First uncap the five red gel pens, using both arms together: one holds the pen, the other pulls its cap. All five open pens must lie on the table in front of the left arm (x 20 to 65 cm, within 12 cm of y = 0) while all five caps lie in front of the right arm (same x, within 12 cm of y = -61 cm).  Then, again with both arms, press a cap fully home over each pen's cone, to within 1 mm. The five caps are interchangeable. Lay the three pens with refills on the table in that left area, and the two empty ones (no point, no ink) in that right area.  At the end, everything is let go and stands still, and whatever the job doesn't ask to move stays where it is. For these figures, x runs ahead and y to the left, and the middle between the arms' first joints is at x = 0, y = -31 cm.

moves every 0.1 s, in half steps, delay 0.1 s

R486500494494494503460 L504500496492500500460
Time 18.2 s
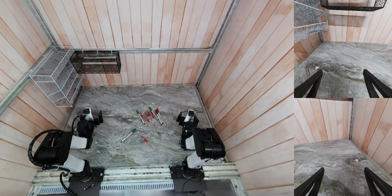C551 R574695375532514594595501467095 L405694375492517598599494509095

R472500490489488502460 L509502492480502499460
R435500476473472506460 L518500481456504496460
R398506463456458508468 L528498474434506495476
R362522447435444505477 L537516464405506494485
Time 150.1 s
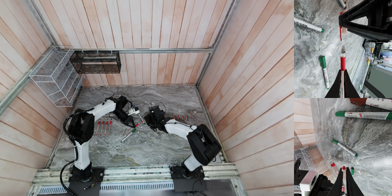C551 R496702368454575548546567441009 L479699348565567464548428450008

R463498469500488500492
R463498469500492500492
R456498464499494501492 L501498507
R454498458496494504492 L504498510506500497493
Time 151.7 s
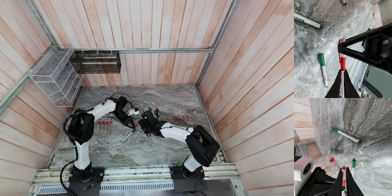C551 R487702360453574548548567443009 L478699347563568462549427452008

R503500500497492500492 L505500509
R506500503499492499492 L505500509
R507500505499492499492 L504500507
R504500502497494500492
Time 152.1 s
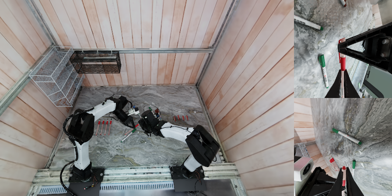C551 R487702361453574549548567444009 L479699348564568463548428450008

R501502499496494498492
R502502496494494500492
R502502496494494500492
R502502496494494500492
R502502496494494500492
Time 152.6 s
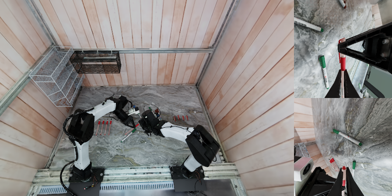C551 R487701361453574549548568444009 L479699348564568464548428450008

R500504494494494500492
R499504493496494501492 L497502497
R499506493496496501492 L496502496
R499506493 L497502497
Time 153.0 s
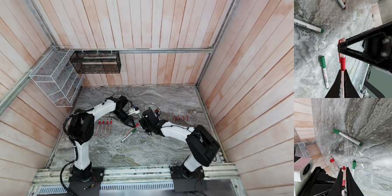C551 R487701362453574548549567445009 L479699348565567464548428450008

R499506493 L497502497
R500506494 L497502497
R500504494
R502504496
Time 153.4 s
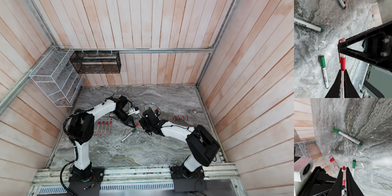C551 R487701361452574547549567444009 L479699348564567464548428450008

R506504500
R511504506
R526504517499504499492
R540504529500508497492
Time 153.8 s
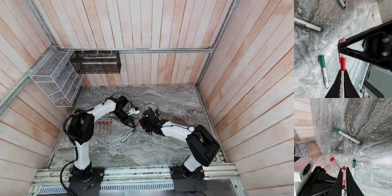C551 R487701361450574545549567444009 L479699348564567464548428450008

R553506541502514496492
R564506550502518493492 L497502497
R568508551503522492492 L495504494
R571510554503528489492 L492504491496500504493
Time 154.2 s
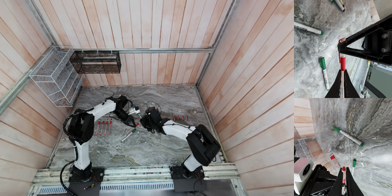C551 R488700362445573541550568446009 L480698349566567465546428449008

R568512551503532486492 L491504490494500505493
R567512550503534486492 L489504488494500505493
R566512548503534486492 L489506488494500508493
R567514550505536485492 L489506488494500508493
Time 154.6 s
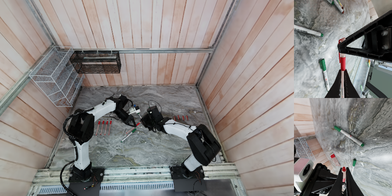C551 R489700363443572539550569447009 L480698349566566466545428448008

R566514551505536485492 L489506491495500507493
R567512553506536483492 L490506492495500507493
R564512550506536483492 L490506492495500507493
R538508533508526485492 L499502499496496501493
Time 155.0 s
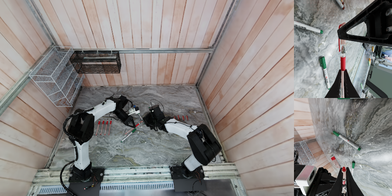C551 R494701366446574542547567442009 L479699348564568464546429447008

R515502519510514488492 L507498499496496498493
R508496517512510492492 L513496496494498497493
R506496516510508493492 L514496495494498497493
R506494516510506496492 L513496496
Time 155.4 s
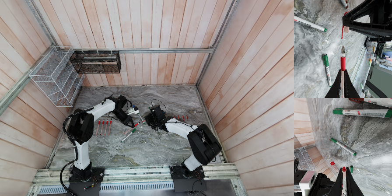C551 R497702367453576545546565439009 L477699349563569465548430448008

R504494513507504499492 L511496498
R500494508 L510496499
R498496504 L509496498
L506496500
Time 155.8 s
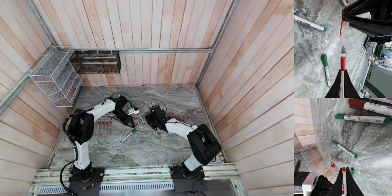C551 R498702369455575548545566440009 L478699349563569465549429449008

L506498500
hold
hold
hold
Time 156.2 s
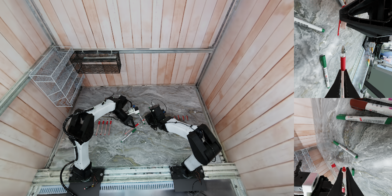C551 R498701370455574549545567441009 L478699349564568464548428450008

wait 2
R499502499497494503492
R497502500494490505492
R496504501491484511492
R496504504488480514492
R494500503488480514492
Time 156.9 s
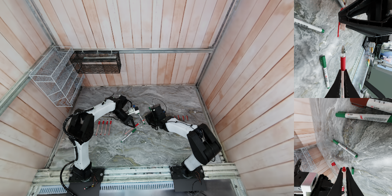C551 R498702369451574545545566440009 L479699349565568465548428450008

R489492502492482512492
R486486502497486508492
R487486501500490506492
R491490502500494503492
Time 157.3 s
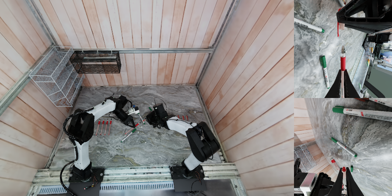C551 R497703369445574539546566441009 L479699349565568464548428450008

R494490505
R497492506
R497492506
hold
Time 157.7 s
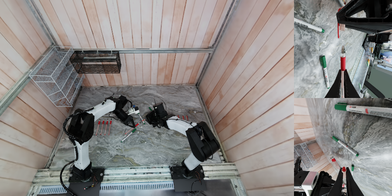C551 R496702370443573538546567442009 L479699349565568464548428450008

hold
hold
hold
hold
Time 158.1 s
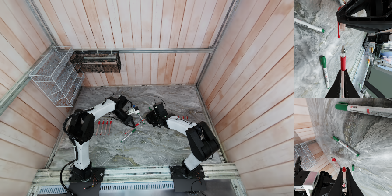C551 R496702370443573538547567442009 L479699349565568464548428450008

hold
hold
R501498499
R500498497
R500498497
R500498497
R500498497
R500498497
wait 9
R497498494
R492500491500498500492
R482502484500494500492
